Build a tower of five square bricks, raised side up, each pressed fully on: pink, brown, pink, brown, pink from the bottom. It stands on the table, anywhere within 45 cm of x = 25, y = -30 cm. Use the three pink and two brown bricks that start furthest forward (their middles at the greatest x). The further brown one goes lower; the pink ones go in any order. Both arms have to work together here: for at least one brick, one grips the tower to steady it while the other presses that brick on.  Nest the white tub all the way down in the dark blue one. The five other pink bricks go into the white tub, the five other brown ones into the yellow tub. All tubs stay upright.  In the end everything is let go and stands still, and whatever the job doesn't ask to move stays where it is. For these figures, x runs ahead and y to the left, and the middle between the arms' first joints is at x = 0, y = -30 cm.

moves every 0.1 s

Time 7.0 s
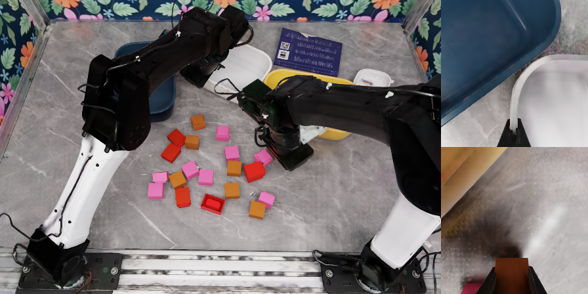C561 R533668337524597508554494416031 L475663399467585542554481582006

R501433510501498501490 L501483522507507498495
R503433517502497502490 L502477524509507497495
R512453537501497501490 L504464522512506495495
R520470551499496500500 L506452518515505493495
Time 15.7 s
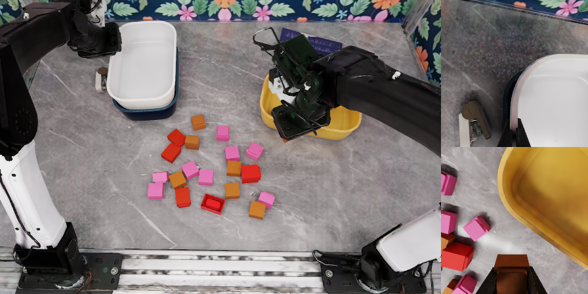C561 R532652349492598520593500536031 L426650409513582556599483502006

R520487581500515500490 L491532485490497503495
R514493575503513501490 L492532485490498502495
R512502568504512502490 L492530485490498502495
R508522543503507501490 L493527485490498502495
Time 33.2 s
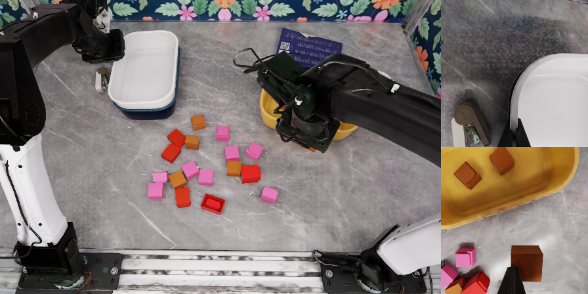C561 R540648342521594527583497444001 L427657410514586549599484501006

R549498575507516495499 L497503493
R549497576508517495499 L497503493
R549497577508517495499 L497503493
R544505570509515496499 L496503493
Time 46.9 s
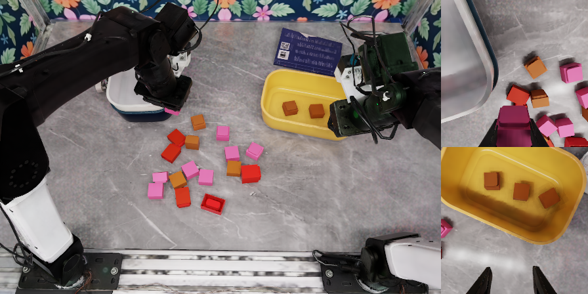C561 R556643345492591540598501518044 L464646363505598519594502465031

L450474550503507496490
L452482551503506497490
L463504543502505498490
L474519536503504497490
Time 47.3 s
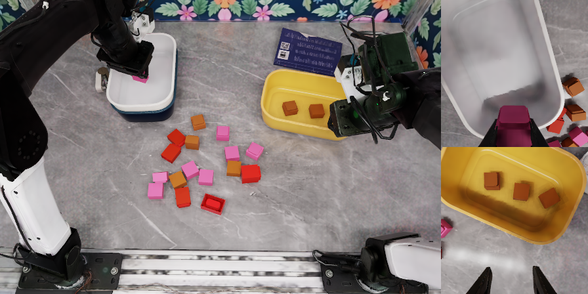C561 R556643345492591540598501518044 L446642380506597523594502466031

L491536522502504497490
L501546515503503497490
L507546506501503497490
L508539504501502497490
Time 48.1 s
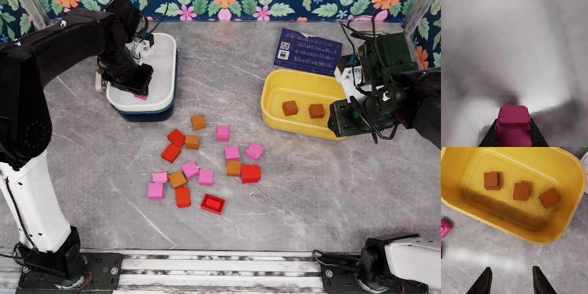C561 R556643345492591540598501518044 L443660382506598521593502464031

L507504502
L507504501
L506504501
L506504501
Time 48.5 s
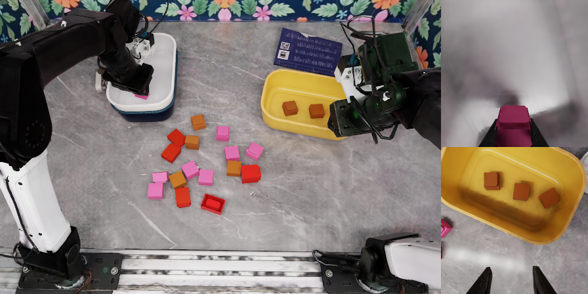C561 R556643345492591540598501518044 L443661382507597521593501464031

L505504501
L504503500
L503501500
hold
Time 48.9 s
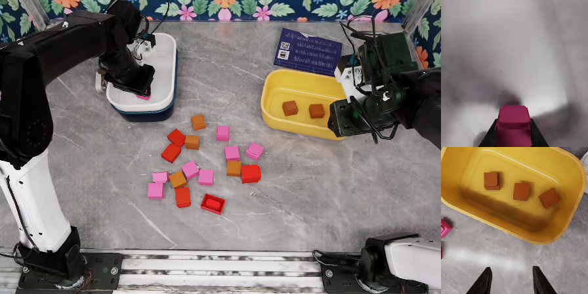C561 R556643345492591540598501518044 L444662382509597521593499464031

hold
hold
L500500500500500501520
L499500500500500501520
L499500500500500501518
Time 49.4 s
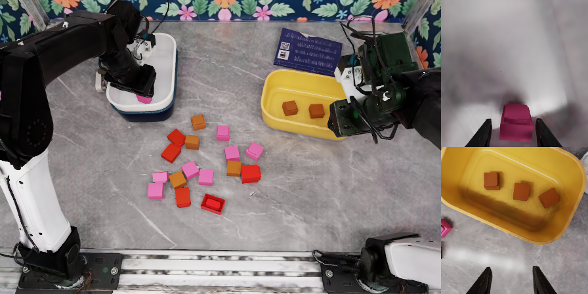C561 R556643345492591540598501518044 L444662382509597521593499464049

hold
hold
hold
L499493496498500501500
L498486491496500501500
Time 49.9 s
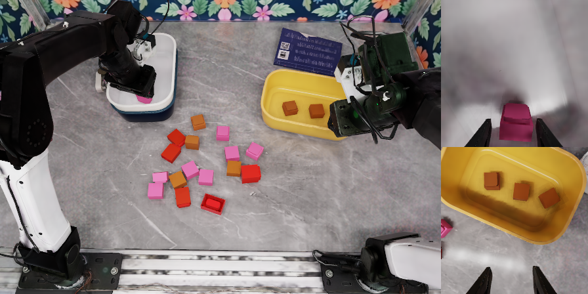C561 R556643345492591540598501518044 L444662382509598520593499464049

L499467491497502501500
L501450493498504501500
L511447487500512502500
L520451477501521503500
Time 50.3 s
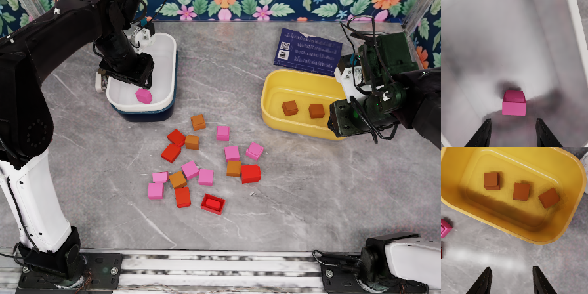C561 R556643345492591540598501518044 L446651381508598518591500459049

L534470454499533505500
L543480442499541506500
L546490434498546507500
L546497431497548508500
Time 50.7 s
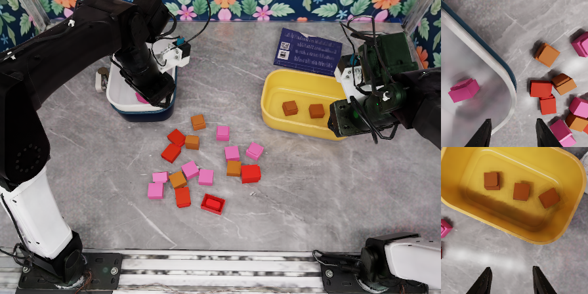C561 R556643345492591540598501518044 L461648363509599510567502425049

L544501432496548508500
L543501433497547508500
L543501437498546507500
L543502439498544506500
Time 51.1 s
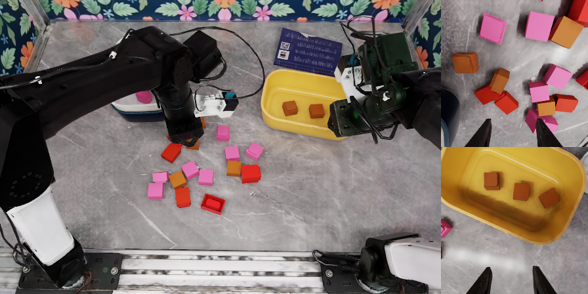C561 R556643345492591540598501518044 L478652341504600502521501402049

L535510452499536504500
L527519462499527503500
L510525478499515504500
L500526489499507504500
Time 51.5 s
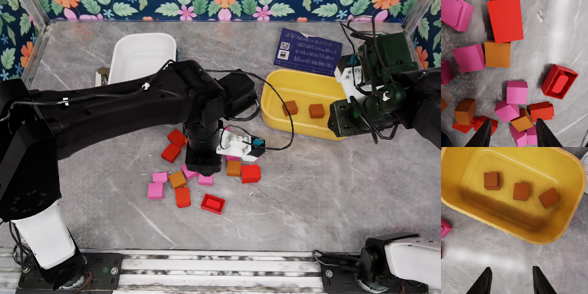C561 R556643345492591540598501518044 L486658328501600500493500400049

L497516497499503502500
L498507500
hold
hold
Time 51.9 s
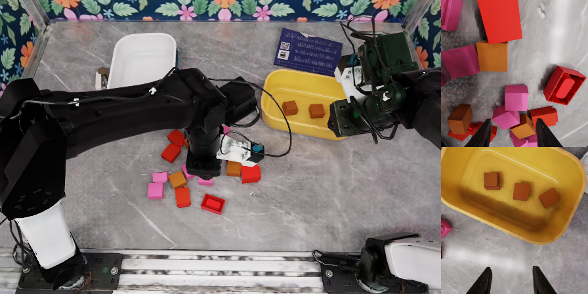C561 R556643345492591540598501518044 L486661328500600500491500400049

L497500499
L497500499
L497500498
L497499499
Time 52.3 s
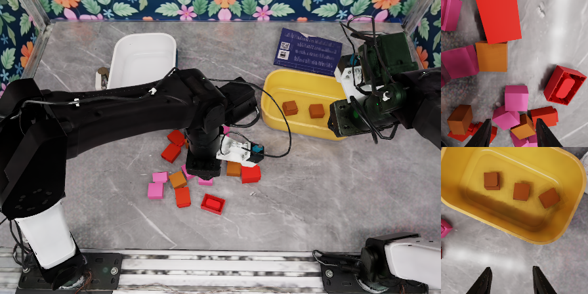C561 R556643345492591540598501518044 L486661328500600500491500400049

L498499499
L498499499
L498499499
L499499499
L499498500
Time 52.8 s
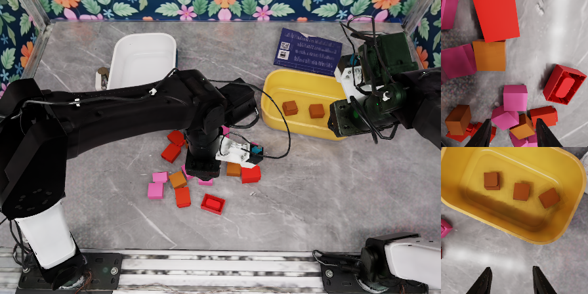C561 R556643345492591540598501518044 L486661328499600499490499400049

L500498500
L500498500
L500498501
L500498501
L500498501
L501498501
L501498500
L501498500
L501498501
L501498501
L501498500
L501498500
L504504502502500498500
L506509504502500497500
L506521503502500498500
L505531502
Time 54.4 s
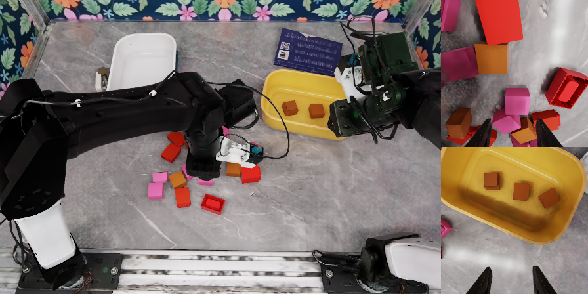C561 R556643345492591540598501518044 L486663328501600501491501400049

L503533499
L502531498499500501500
L501525498
L501519498
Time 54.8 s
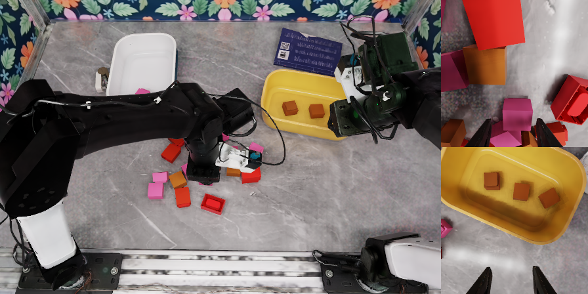C561 R556643345492591540598501518044 L486668328502600501491501400049

L500515497
L500513497
L499513497498500503500
L499513497498500503500
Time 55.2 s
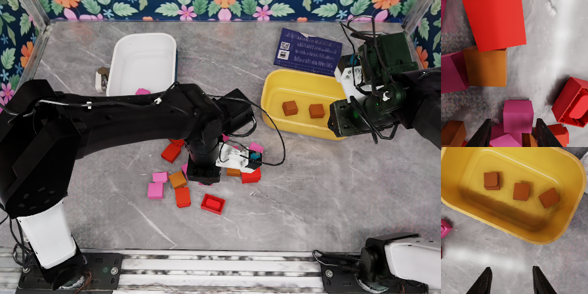C561 R556643345492591540598501518044 L486669328502600501491501400049

L499513497498500503500
L499511497
L499507498499500501460
L499503499500500501460
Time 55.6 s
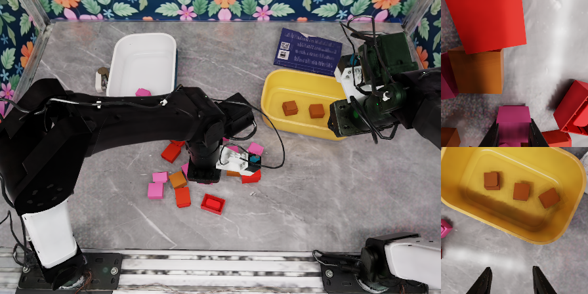C561 R556643345492591540598501518044 L486671328500600500491500400031

L500501500500500500469
L500501500500500500470
L500501500500500500470
hold
L496493497499500502490
L492485494497500504490
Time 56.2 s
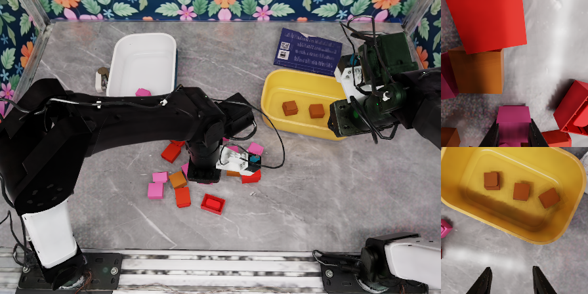C561 R556643345492591540598500518044 L485671328499600499491499400030

L490464493497500505490
L491444493497500504490
L496427500500499500490
L497420504502498498490
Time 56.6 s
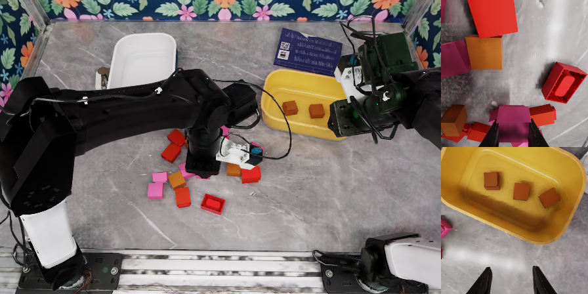C561 R556643345492591540598500518044 L485659328496600497491497400030

L488430518503491495490
L479445531504485494490
L462466550503475493490
L456477561504470491490
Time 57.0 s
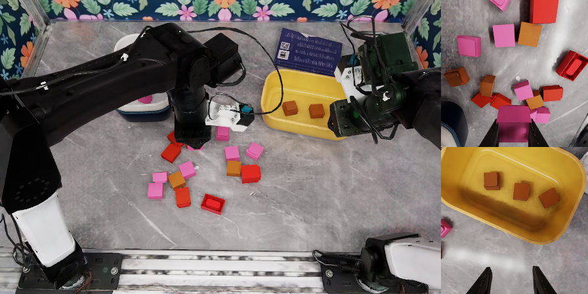C561 R556643345492591540598500518044 L479647340501600501509500400030

L455482567505467490490
L458484569506467489490
L462486571506467489490
L462491571505467489490
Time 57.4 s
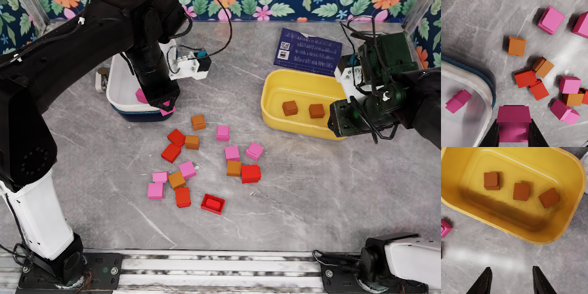C561 R556643345492591540598500518044 L462644363507600506546502411030

L461493573505466490490
L460491574506466489490
L465496570508470490490
L470503564509475491490
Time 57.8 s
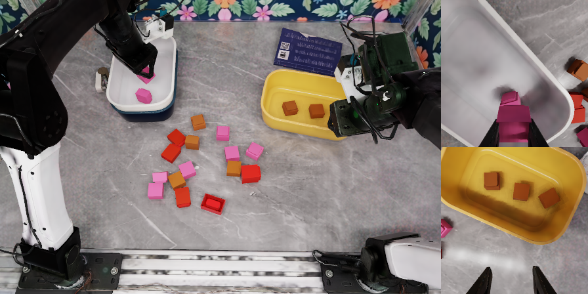C561 R556643345492591540598500518044 L448646386511598514574501433030

L482518544507484493490
L492529531507491495490
L500530516505496496490
L502529508503498497490
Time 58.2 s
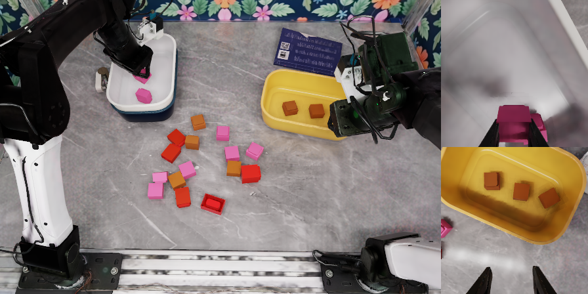C561 R556643345492591540598500518044 L444657392512598517581500441030

L502518507503499498490
L501511506502500498490
L501503506502500498490
L501500505
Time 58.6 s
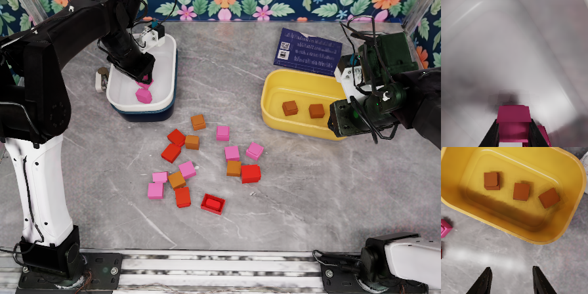C561 R556643345492591540598500518044 L444661393512598517581500442030

L501499504
L501499503
L501499503
L500499502
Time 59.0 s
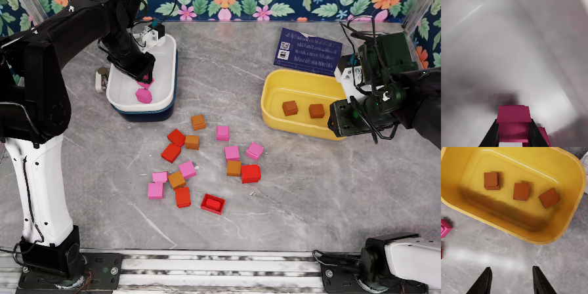C561 R556643345492591540598500518044 L445661393513598518581500442030

L500499502
L500499502
hold
hold
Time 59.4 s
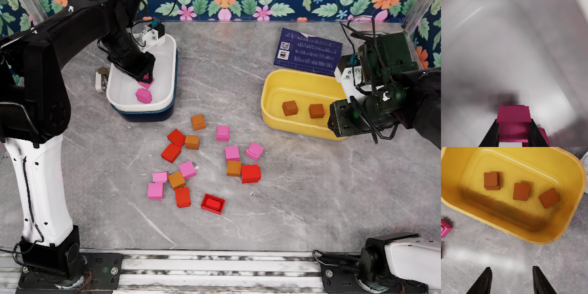C561 R556643345492591540598500518044 L445661393514597518581499442030

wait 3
L500499501501500500520
L500499501501500500520
L500499501501500500518
L500499500
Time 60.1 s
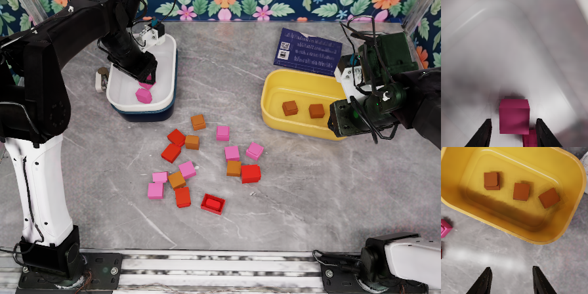C561 R556643345492591540598500518044 L445661394514597518581499442049

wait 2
L499492495498500501500
L498484491496500501500
L501468486496501502500
L505454485498503502500
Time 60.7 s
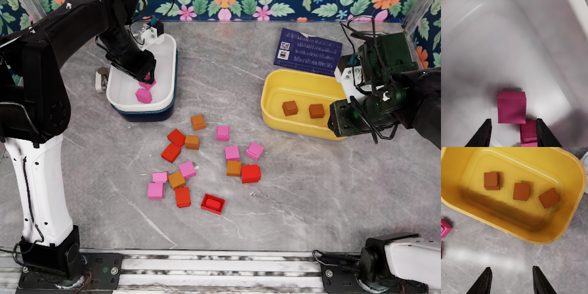C561 R556643345492591540598500518044 L444658392513598515581498442049

L516455468499507503500
L526459451499510505500
L537466431497514507500
L543473422496517507500
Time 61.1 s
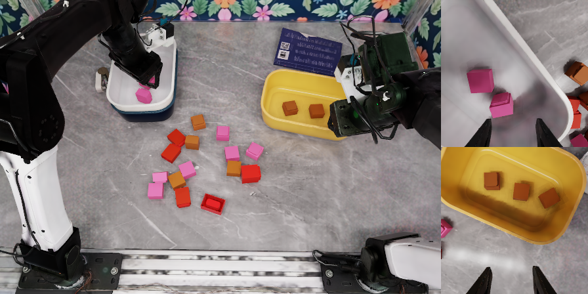C561 R556643345492591540598500518044 L453649378512599511575499433049

L540481419495516508500
L536486418494514509500
L535486421495514509500
L536486423496514508500
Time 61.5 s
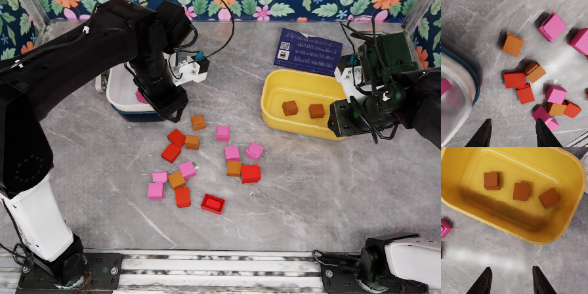C561 R556643345492591540598500518044 L468646352506600503560499420049

L533495435498512506500
L530505446500510504500
L517525466501506503500
L510538482502503501500
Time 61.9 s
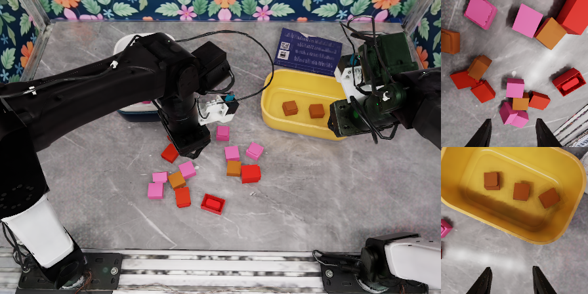C561 R556643345492591540598500518044 L477652334501600498548498412049

L500536492502500501500
L497527497502499501500
L500513501
L501505502
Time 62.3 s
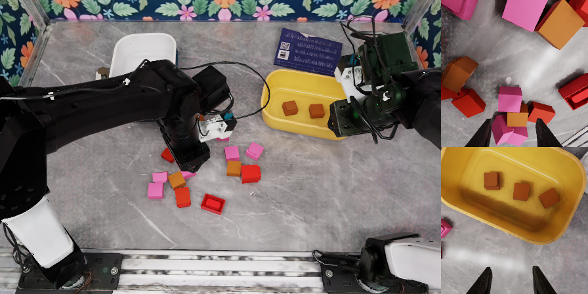C561 R556643345492591540598500518044 L476661332501600498549498413049

L501500502
hold
L497500499
L497500499
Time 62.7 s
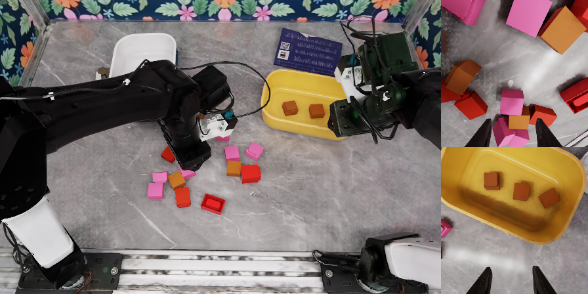C561 R556643345492591540598500518044 L477661333501600499549499413049

L497500499
L498500498
L499500498
L499500498
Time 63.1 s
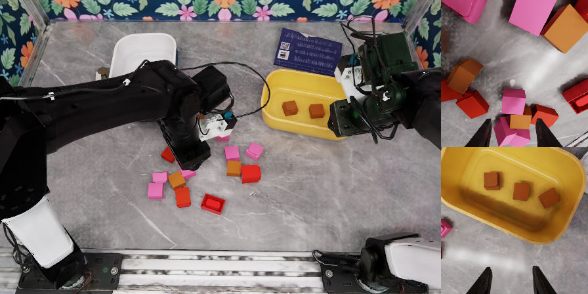C561 R556643345492591540598500518044 L476661333500600500549500413049

L500499498
L500500498
hold
hold
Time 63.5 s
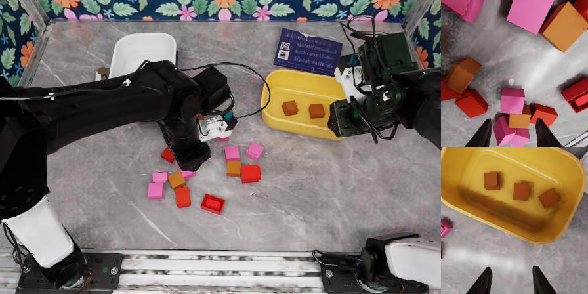C561 R556643345492591540598500518044 L476661333500600500549500413049

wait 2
L502505502501502499500
L503511504502504498500
L503521505502507498500
L504529507502509498500
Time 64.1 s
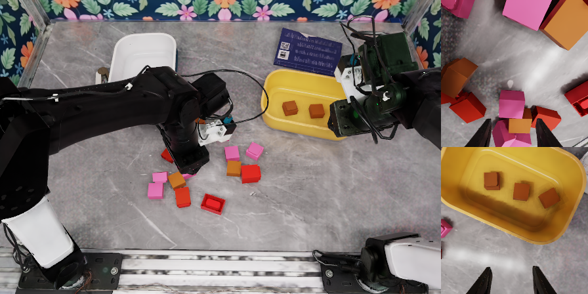C561 R556643345492591540598500518044 L475665332500600499547500412049

L503528507501508499500
L502525506501507499500
L502514506501504499500
L502506505501503499500
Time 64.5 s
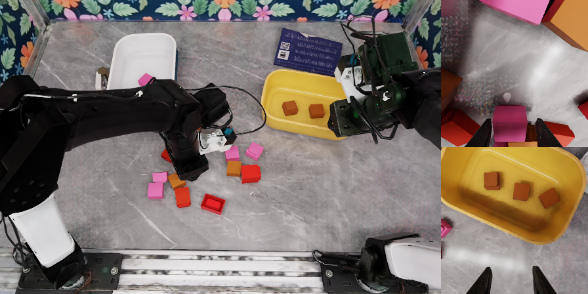C561 R556643345492591540598500518044 L475671332499600498542499409049

L503503506
L502502505
L502502505
L502502505
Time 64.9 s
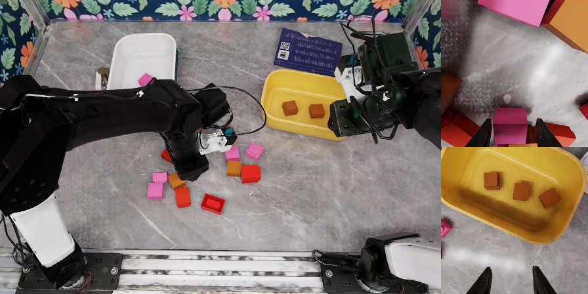C561 R556643345492591540598500518044 L475672332499600498541499409049

L502501504
L502500504
L502499503501500499460
L502499503501500499460
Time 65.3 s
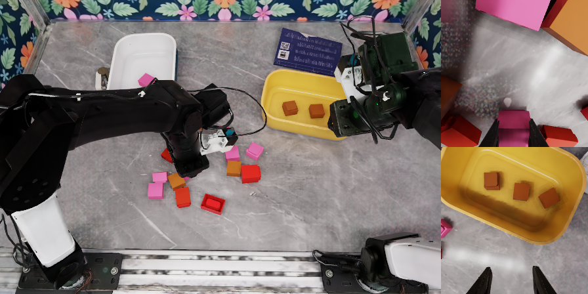C561 R556643345492591540598500518044 L476672332499600499540499408030

L501499502501499499469
L501499502501499499470
L501499502501499499470
L497490498499499501490
L493482494497499503490
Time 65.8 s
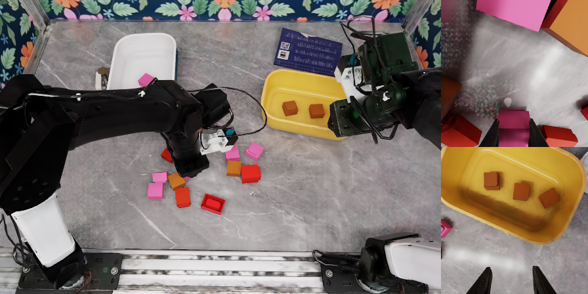C561 R556643345492591540598500518044 L476672332499600499540499408030

L492461493497500503490
L491443492497500503490
L492430496499500501490
L493424501500500499490
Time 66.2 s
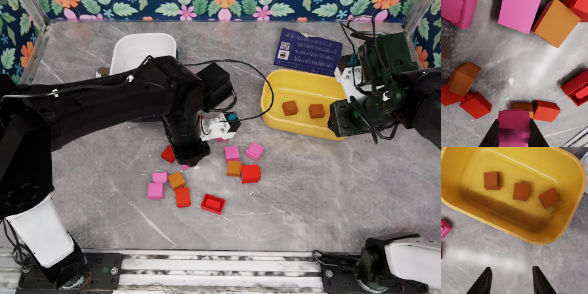C561 R556643345492591540598500518044 L477657334499600499540499408030

R491503498500493499500 L488438518503499495490
R482505496500485499500 L484453533504497493490
R462512490499471497500 L475472552505494490490
R445519485497459495500 L475481566507493487490
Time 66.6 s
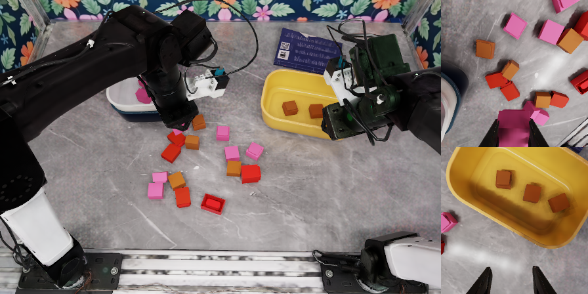C561 R550644343488592538594498533044 L471642349508599507547503412030

R432526479495450494500 L476490573508493485490
R429528477495447494500 L479495576508493485490
R429528476495446495500 L482495576508493484490
R429526476495445495500 L483492578509493483490
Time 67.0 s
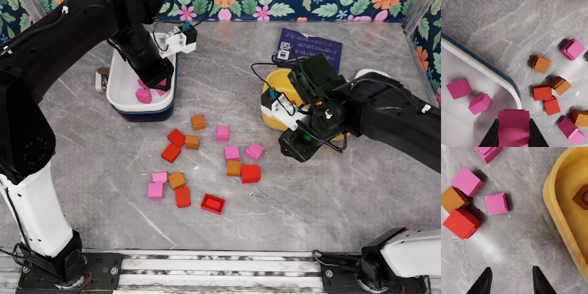C561 R529654336480596520563497577044 L461641375518597516559503419031

R430521479496448497500 L484490580511493482490
R431516482497450498500 L483490581512493483490
R446510487498463500500 L488502572512494485490
R460507490498473500500 L492513562511496487490
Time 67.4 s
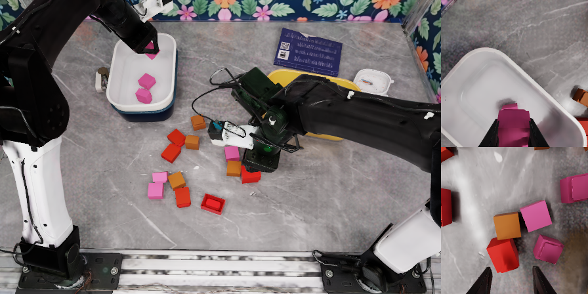C561 R509661331478597505522500598044 L452641400528591530569503427031

R478502493498485501500 L499531538507499491490
R488499495498491501500 L505541523505500493490
R494498494498495501500 L508540509503501495490
R496499495498497501500 L508538503501501496490
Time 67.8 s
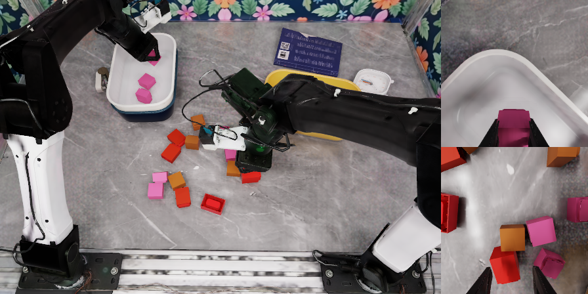C561 R506661331478597504514499599044 L451654406531590531570501428031

R496499494498497501500 L507525502501501496490
R496499494498497501500 L507518502501501496490
R496499495498498500500 L507511501500501497490
R498499496 L507508500500501497490
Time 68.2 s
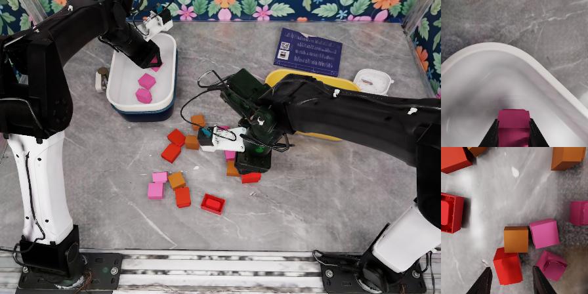C561 R505661331477597503512500599044 L451659406531590532570501428031

R499500498 L506506500500501497490
R501501499 L506505499500501497490
L506506498499501497490
L506505497499501497490
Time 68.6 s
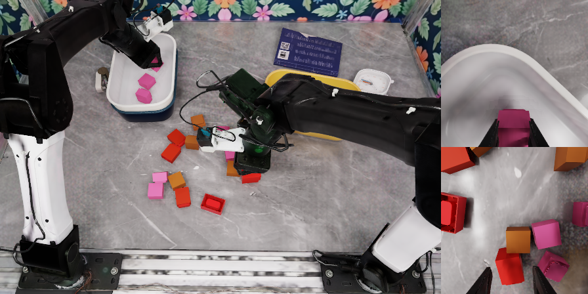C561 R505661330477597501512501599044 L451659406532589532569501428031

L505504498
L504503499
L503501500
L502501500
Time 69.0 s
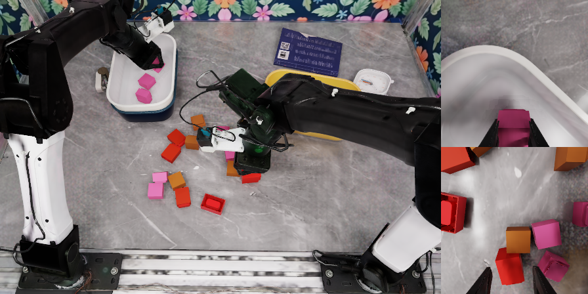C561 R505661330477597501512501599044 L452660406534589532569500428031

hold
hold
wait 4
R497505503501500501500 L500500499500500500519
R493510505502500502500 L500500499500500500519
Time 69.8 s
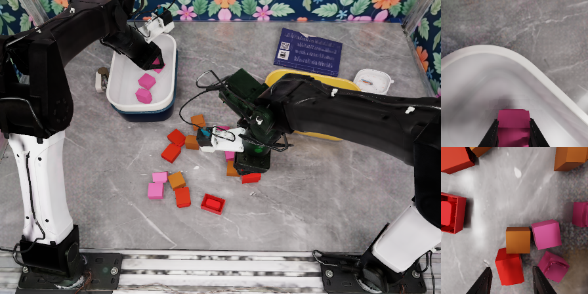C561 R505661330477597502512501599044 L452660406534589531569499428039

R490521506 L499493496498500501518
R490530505501499502500 L498484493496499501500
R494532501 L498465492497497501500
R497528498499499499500 L498446494499494501500
